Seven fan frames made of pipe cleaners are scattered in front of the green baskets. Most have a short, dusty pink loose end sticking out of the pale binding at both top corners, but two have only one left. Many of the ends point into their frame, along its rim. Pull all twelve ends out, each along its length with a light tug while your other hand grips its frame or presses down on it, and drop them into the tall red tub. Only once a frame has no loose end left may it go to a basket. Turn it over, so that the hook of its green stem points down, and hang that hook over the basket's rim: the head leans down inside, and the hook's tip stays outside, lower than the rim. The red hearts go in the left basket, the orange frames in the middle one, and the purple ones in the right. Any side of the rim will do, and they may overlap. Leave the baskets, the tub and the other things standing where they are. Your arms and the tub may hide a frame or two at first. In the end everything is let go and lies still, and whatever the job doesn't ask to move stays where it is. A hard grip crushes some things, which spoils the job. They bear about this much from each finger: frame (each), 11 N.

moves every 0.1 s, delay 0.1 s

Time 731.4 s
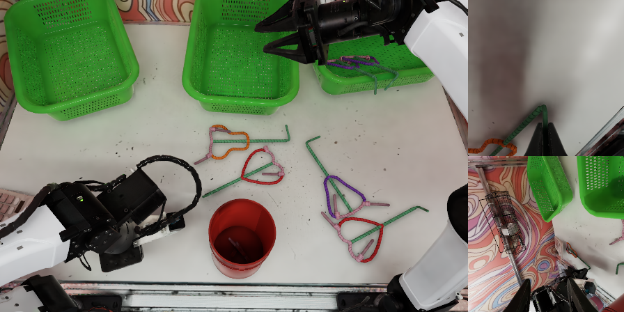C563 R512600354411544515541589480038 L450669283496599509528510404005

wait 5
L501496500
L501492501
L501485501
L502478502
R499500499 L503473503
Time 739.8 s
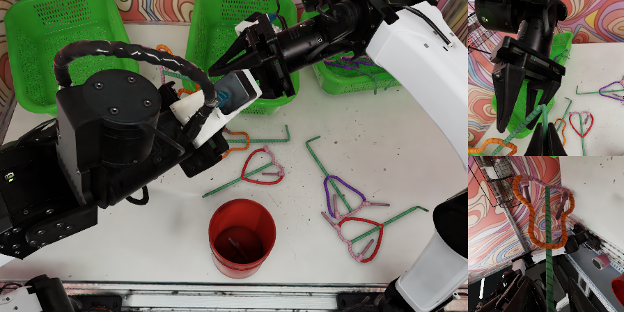C563 R494596327409535476540590482038 L501594313566534567552543426005

R494503501
R496501502
R498500503
R499500502
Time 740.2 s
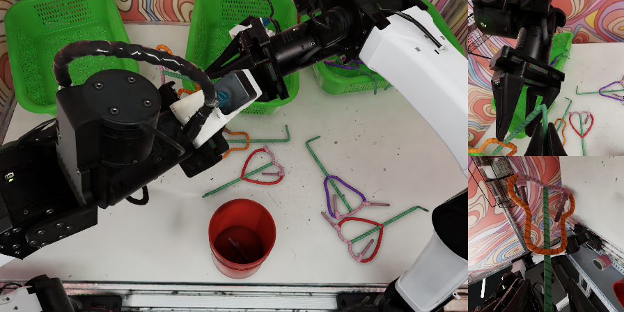C563 R493597326409534475539590481038 L501594313566534567552543426005

R500500502
hold
hold
hold
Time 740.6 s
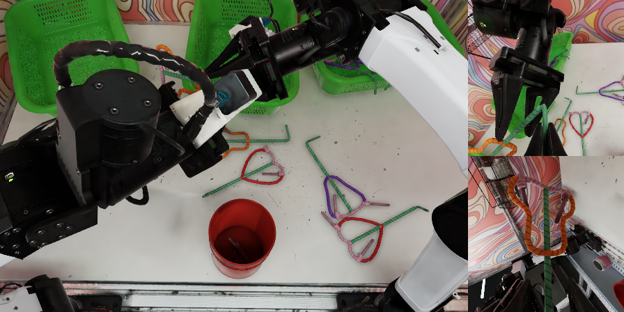C563 R492597327409535476540590481038 L501594313566534567552543426005

hold
hold
hold
R500499500500500500469
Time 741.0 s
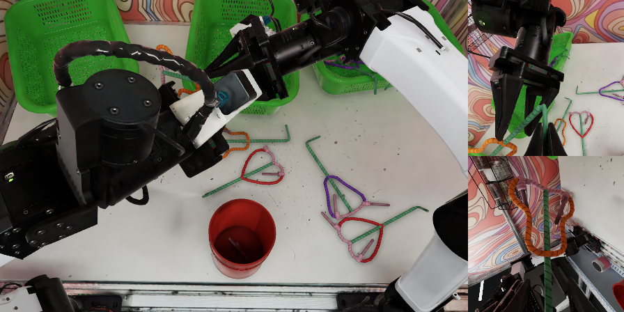C563 R492597327410536477540590482038 L501594313566534567552543426005

R500500500500500500469
R500500500500499500485
hold
hold
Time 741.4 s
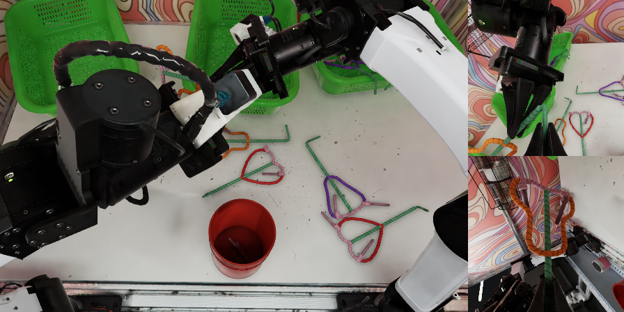C563 R493597327410536477540590482007 L501594313566534567552543426005

hold
hold
hold
hold
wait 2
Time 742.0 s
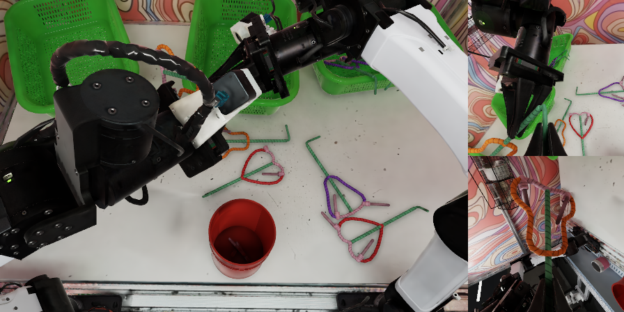C563 R493597327410536477541590483007 L501594313567533567552543426005

hold
hold
hold
hold
